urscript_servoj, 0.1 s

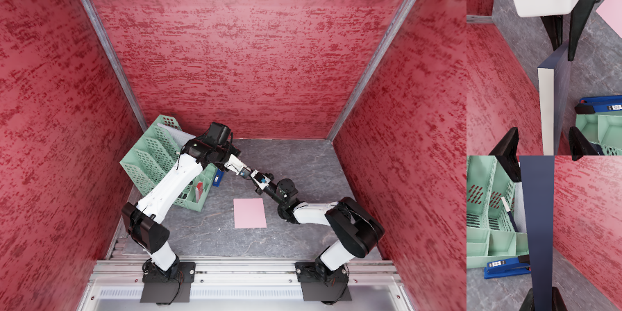R joints 35 93 33 60 -9 -25, 356 -29 193, 72 69 -2, 63 -65 44, 10. L joints -32 96 104 -55 11 102, 361 44 294, 47 -50 -73, -49 54 -68, 45. Camera -120 64 894, 64 -1 -77, 0 -100 1
servoj([0.6106, 1.6266, 0.5714, 1.0441, -0.1558, -0.4355]) # right
rq_move(225) # right
servoj([-0.5515, 1.6804, 1.8116, -0.9646, 0.1854, 1.7781]) # left
rq_move(124) # left

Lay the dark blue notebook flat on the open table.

servoj([0.6177, 1.6300, 0.5710, 1.0557, -0.1259, -0.3549]) # right
rq_move(255) # right
servoj([-0.4870, 1.6281, 1.8020, -1.0362, 0.1879, 1.7756]) # left
rq_move(123) # left
